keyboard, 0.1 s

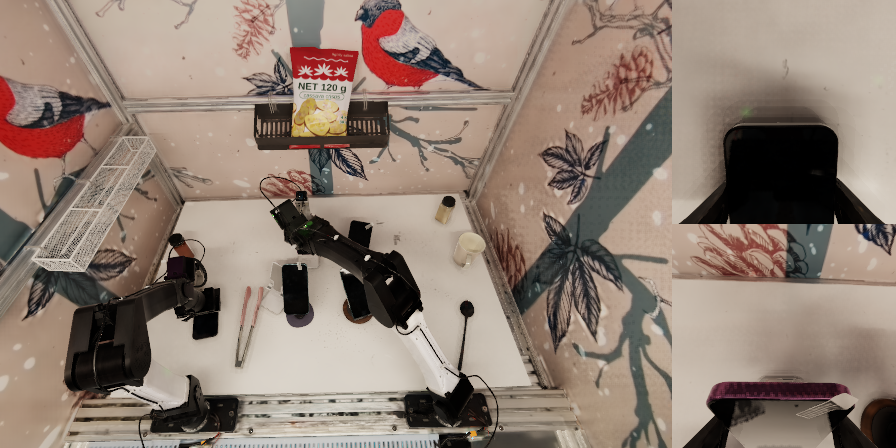R -108 764 608, -3 68 73, 100 0 4, 71. L -412 888 403, -6 95 29, 98 0 20, 71. Camera 902, -1 78 63, 100 2 0

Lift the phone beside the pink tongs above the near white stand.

R> w1 i1 z21 L> x16
